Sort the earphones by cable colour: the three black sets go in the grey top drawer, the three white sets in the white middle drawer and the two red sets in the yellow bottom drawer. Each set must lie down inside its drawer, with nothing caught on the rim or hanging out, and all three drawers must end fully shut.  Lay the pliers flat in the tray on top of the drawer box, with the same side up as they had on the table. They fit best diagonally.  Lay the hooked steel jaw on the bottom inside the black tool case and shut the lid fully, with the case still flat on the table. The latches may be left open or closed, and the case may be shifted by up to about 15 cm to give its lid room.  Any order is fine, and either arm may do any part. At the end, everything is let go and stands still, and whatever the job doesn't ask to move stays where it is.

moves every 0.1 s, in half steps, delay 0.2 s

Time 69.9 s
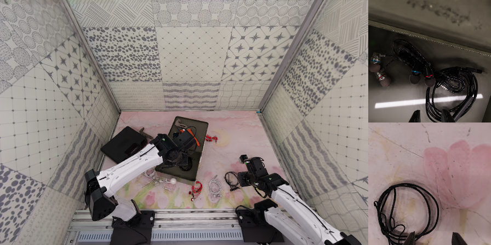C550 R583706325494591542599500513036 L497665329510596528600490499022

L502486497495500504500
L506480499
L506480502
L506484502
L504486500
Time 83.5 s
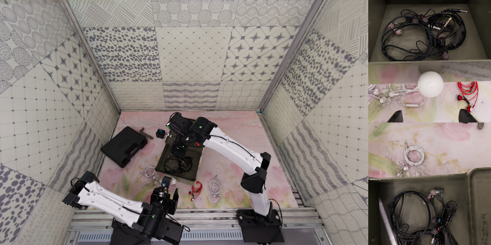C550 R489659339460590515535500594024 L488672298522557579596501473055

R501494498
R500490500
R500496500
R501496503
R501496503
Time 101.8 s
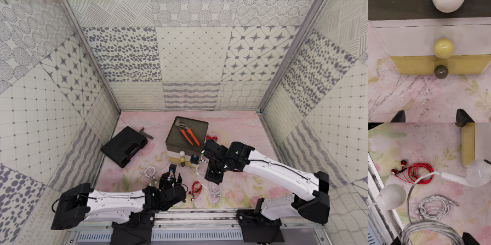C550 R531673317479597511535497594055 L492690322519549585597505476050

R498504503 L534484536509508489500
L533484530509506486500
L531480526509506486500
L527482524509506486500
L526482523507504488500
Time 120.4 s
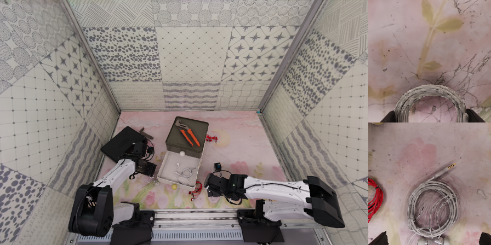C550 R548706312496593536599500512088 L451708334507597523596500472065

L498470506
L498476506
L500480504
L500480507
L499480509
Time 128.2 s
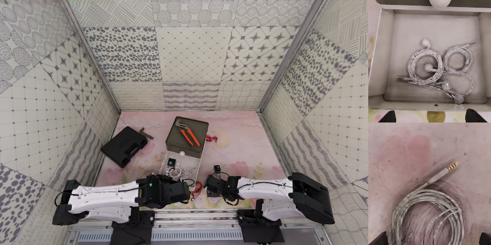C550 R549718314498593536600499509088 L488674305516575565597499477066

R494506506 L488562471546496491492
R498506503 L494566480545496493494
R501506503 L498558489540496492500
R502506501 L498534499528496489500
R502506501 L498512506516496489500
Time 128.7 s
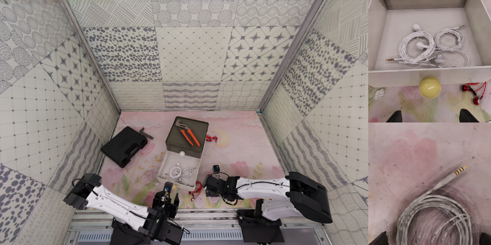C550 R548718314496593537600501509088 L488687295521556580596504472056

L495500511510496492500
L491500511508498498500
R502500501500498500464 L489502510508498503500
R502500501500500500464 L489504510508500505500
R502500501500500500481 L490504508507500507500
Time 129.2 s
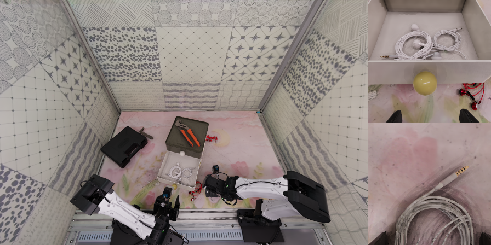C550 R548719315497593537600500509072 L489688295524551583596497474056

R500498500500500500486 L491504506505500508500
R500498500500500500486 L493502503503500507500
R500498500500500500486 L493502503
R500484500 L493502503
R500470500 L496500502
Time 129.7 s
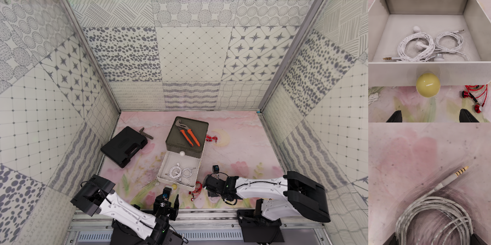C550 R548719315497593537600500510066 L488689295523549584596499474056

R499456502
R493446503
R491448504
R496456502
R500464500
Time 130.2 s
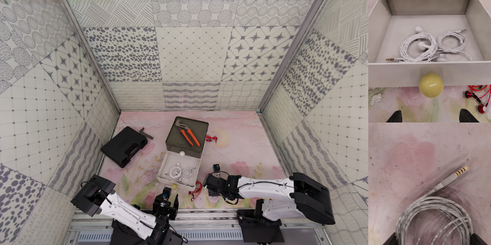C550 R548714315496593537600500510066 L487689296522549584596501474056

R497466501
R494466501
R493464503
R493464503
R493470503
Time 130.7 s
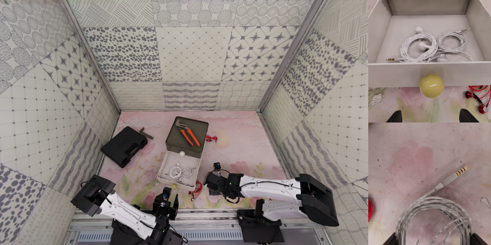C550 R549710314498593536600499510066 L487689296522549584597501474056

R492476502
R492482502
R491482504
R491482504
R490482505
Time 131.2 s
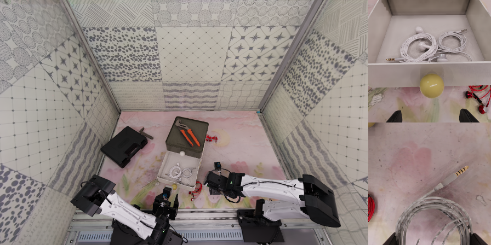C550 R549709314498593536600498510066 L487689296522549585597501474056

R491484504
R493490503
R497496501
hold
hold
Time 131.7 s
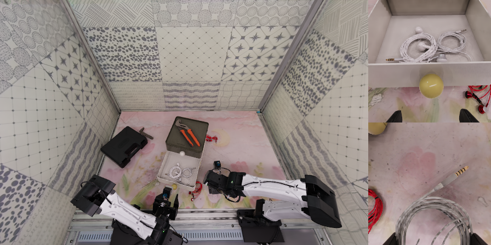C550 R548707315496593537600500510066 L487689296522549584596501474056

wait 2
R495454497500484500490
R492410490498470499490
R486376489497456501490
R488374481493448496490
R481406478491444487490
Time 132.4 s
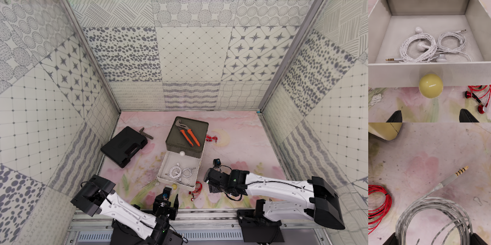C550 R545694316490592538598504518066 L488689296522549584596501474056

R468432480490442482490
R447468490490446482490
R430492498489450484490
R426506501491456487490
R420508504491458492490
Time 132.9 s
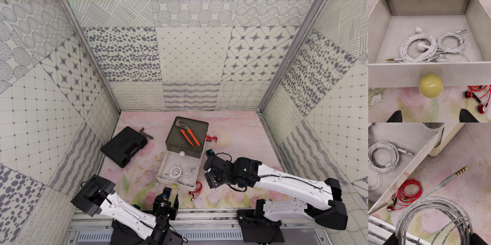C550 R535676317482593533588501547066 L488689296522549584596501474056

R413506507493460496490
R405504511494460498490
R403508512496462500490
R400508512494462501490
R400508512494462501490
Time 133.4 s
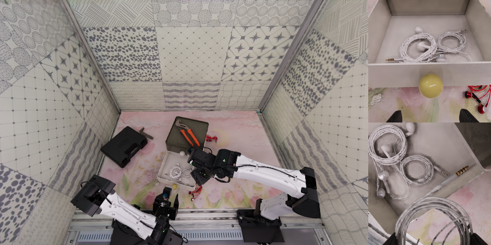C550 R519676320480594526576498565066 L488689296522549584596501474056

R406522521494464501490
R417540530494466501490
R444540521496474500490
R467552522494482501490
R483558520496488502490
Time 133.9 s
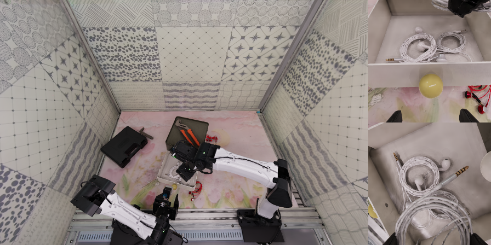C550 R503679325477595521563498578066 L488689296522549584596501474056

R487566513497492505490
R492576505496494502490
R489566498496494502490
R484550499497494505490
R482534498497496505490
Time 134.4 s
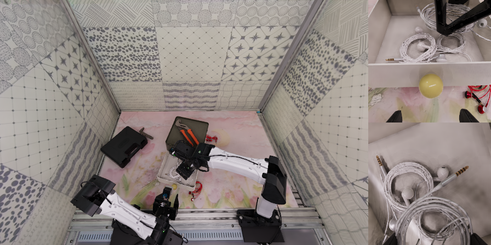C550 R504688329477595520561498579066 L488689296522549584596501474056

R484528495495496504490
R487526494496496502490
R492528495494496501490
R493528493496496500490
R495528492494496498490
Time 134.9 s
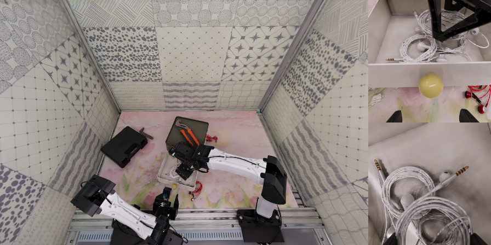C550 R502688329475594521561498579066 L488689296522549584596501474056

R495524492494496498514
R496518495496498500511
R498510496497498501508
hold
hold
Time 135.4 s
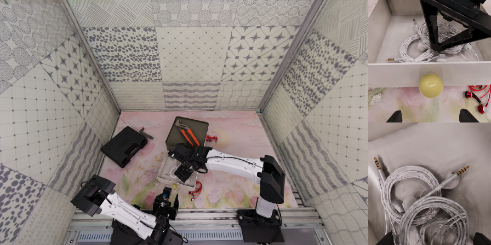C550 R502692328475595518560500580077 L488689296522549584597501474056

hold
R502486501
R502472501
R503452499
R500436500
R500428500
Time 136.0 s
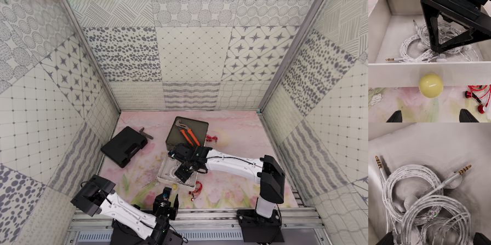C550 R501691328475595518559501581077 L488689296522549584597501474056

R506428499
R509450496
R512472496
R513490494
R511492498
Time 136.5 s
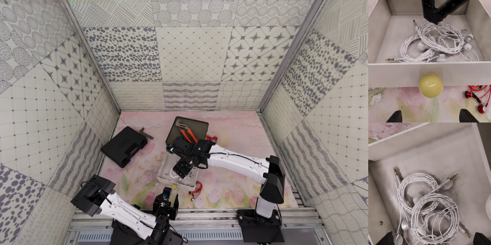C550 R500680329473594519559501581077 L488689296522549584597501474056

R506490499
R504488500
R502488501
R499490502
R499494502
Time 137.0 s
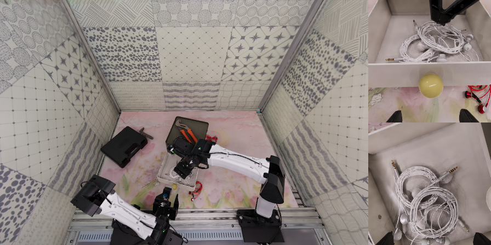C550 R502680328475595518559501581077 L488689296522549584597501474056

hold
hold
R526496488502488497500
R555496476502474494500
R557496474502472494500
R570490468502466494500
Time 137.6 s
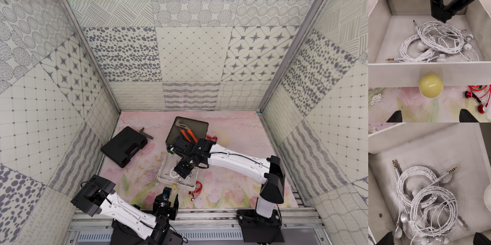C550 R503680327476596517556499583077 L488689296522549584597501474056

R574488466503460495500
R564498470502466494500
R569498466500462493500 L505508515
R573498463500458493500 L511514531
R565504465500464493500 L510514530
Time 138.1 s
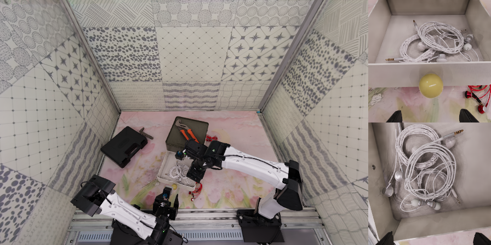C550 R515678322476596514539497592077 L488689296522549584597501474056

R571502462500460493505 L513516532503506499500
R573506459500456493505 L519516533504508500500
R562510466498464492500 L515512528504506500500
R554516468499460490500 L522502533506508499500
R544522471499456490500 L528498539504508498500
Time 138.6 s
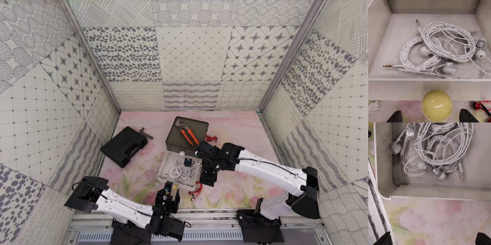C550 R528678317478597510518494598081 L488692304519550584597501477056

R541530472498454489500 L527498562505506496500
R535526475496456491500 L534498574507508497500
R526520478497460493500 L541496571509510496500
R522522481497460493500 L549490571510514495500
R523524479498460492500 L549490576510514495500
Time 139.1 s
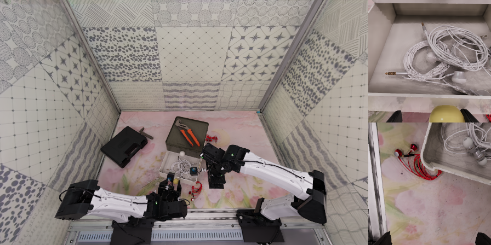C550 R532682314482598506494493600081 L490693316517549585598502479056

R522524481498462492500 L548488573510514492500
R522528481496462491506 L549484571511514490500
R521528482496466491506 L548484563512514489500
R519528481495468492500 L545480557511512486500
R518526483495474492500 L543474548512512484500
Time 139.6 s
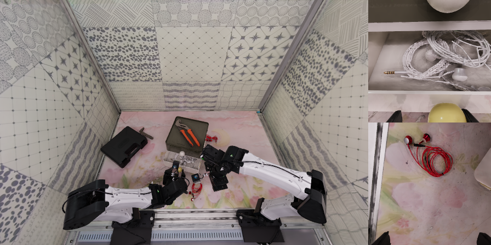C550 R534684313484599503473493596086 L494696331516548586597506478056

R514524485495480492500 L540468537511510483500
R516528486495476492500 L538466533511508483500
R517534485496470491500 L536464530511506483500
R518538483495468490500 L532466528509504482500
R516532486496474491500 L528466523508504484500
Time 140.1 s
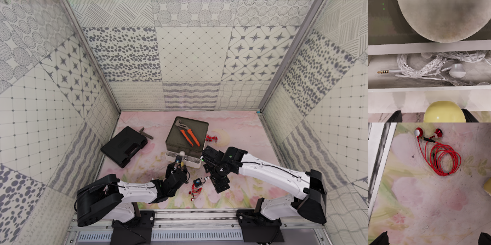C550 R535687311487599502459493591086 L497697337519548586597507475056

R512524489497484493500 L528466523508504484500
R511518490496490495500 L527468524510504485500
R510516492496494495500 L525472520510504485500
R511516490496496495500 L524472518509504486500
R511516490496496495500 L523470519509504486500
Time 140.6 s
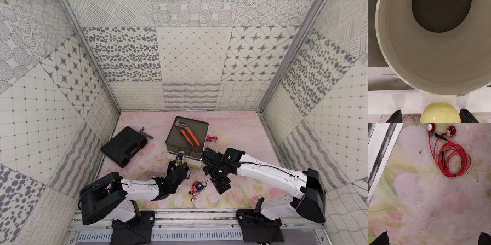C550 R536689311489599500450494587086 L498696340520547586597506475056

R510514492496498495500 L524470518507504485500
R506508494 L522470514508502484500
R502504497 L521472511509502486500
L520474510509502486500
L518472509509502486500
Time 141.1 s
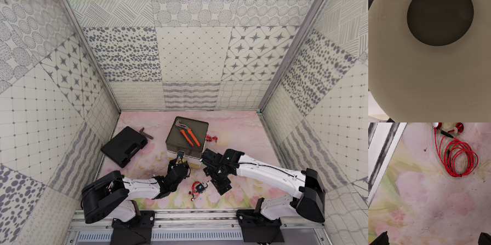C550 R537691310491600499449496586086 L499696341520547586596506474056

L518474509509502486500
L516476508507502488500
L513480506506502490500
L510486504504502493500
L508486503503502495500
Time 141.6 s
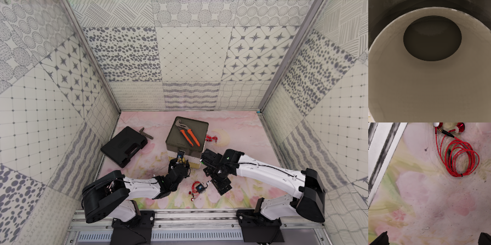C550 R537691310491600499449496586086 L500694342522545587597503474056

L508488503503502495500
L506490502
L505490503
L503494502
L502496501
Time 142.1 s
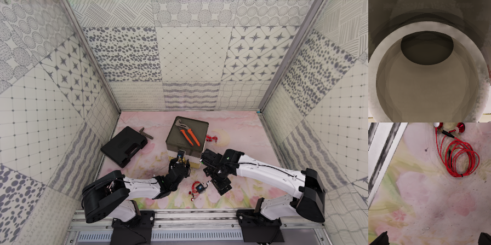C550 R537691310491600499449497586086 L501694342524543587596502473056

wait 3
L498498499
L498498496
L497498493
L495498490
L487500461
L478502434
L471514430497496505500
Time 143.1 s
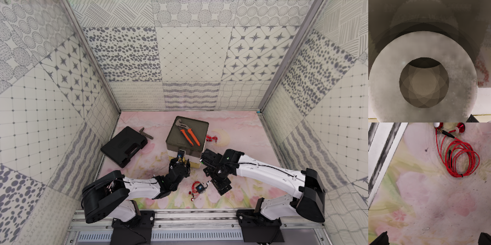C550 R537691310491600499449497586086 L502691342525541587596500472056

R478518505501494498500 L446542447493492512500
R455538512499490497500 L428562468489488517500
R437550517501486498500 L420570473490490520500
R437536517505486503500 L433560479491492518500
R435520520509486508500 L438556489492492516500
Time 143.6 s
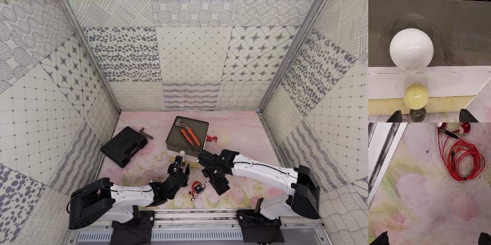C550 R535698310497600495447503585086 L500689333530538588595495470056

R436508523510486511500 L443554497492492516500
R440510524509486508500 L444556498492494516500
R449512520507488507500 L453550496491498514500
R456508517508490505500 L461544494493500512500
R460502515508490505500 L468542491494502510500
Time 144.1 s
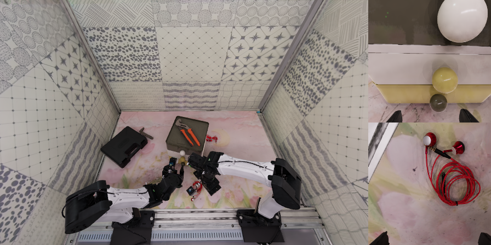C550 R527704311497600494442503581086 L492693334525539588596497474056

R462498516508490505500 L470542491493502512500
R464498515508492505500 L471542489493502512500
R467500515508492505500 L470542491493500512500
R469502516508492505500 L470544488493500512500
R473498513508492505500 L470544488491500514500
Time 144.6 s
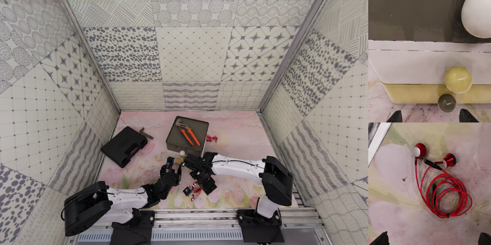C550 R523707312497600494439503580086 L490694335526539589596496474056

R474494514508494505500 L474542486491502514500
R478490512508494505500 L476542485491502514500
R478490512507496504500 L479540484491500514500
R481490512507496504500 L478540486491500514500
R482490510507496504500 L478540486491500514500
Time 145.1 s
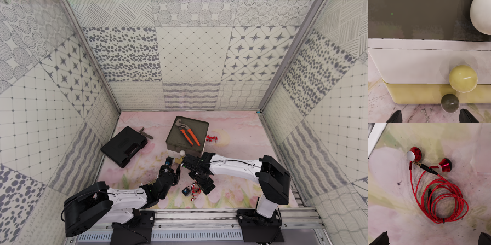C550 R522708312497600494438502579086 L489695335526538589596496473056

R487492509506496502500 L480536487491500514500
R492496505 L485528490494500510500
R496498502 L492518495495500508500
L493512496497500505500
L497508498
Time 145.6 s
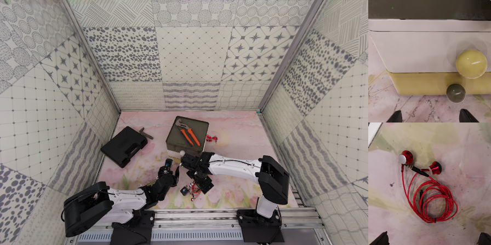C550 R520706314496600497437499578086 L487698334525542587596499473056

hold
hold
hold
hold
hold
